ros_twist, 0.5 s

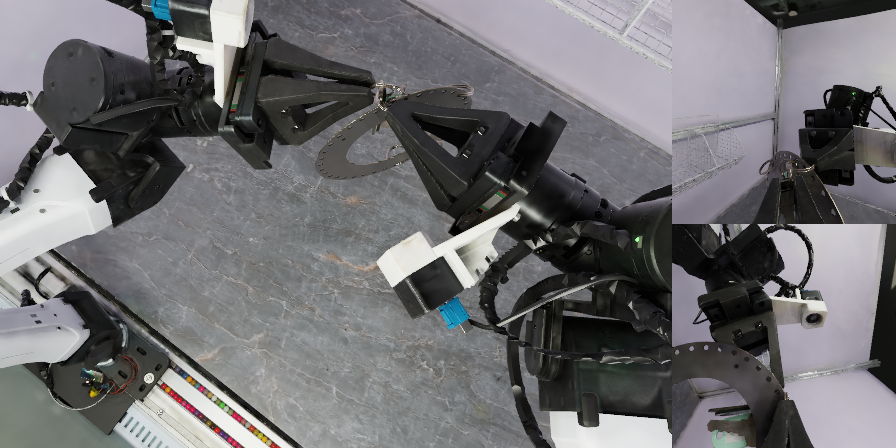R 335 65 446, -3 99 10, 15 -10 98, 2. L 338 112 437, 46 -82 33, -88 -47 6, 9. Camera 169 7 769, 22 16 -96, 58 -81 0

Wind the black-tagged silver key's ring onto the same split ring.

right_twist: {linear: {x: 0.000, y: 0.000, z: 0.000}, angular: {x: 0.00, y: 0.00, z: 0.00}}
right_gripper: {position: 0.000}
left_twist: {linear: {x: -0.017, y: 0.030, z: -0.012}, angular: {x: -0.01, y: 0.00, z: 0.00}}
left_gripper: {position: 0.009}
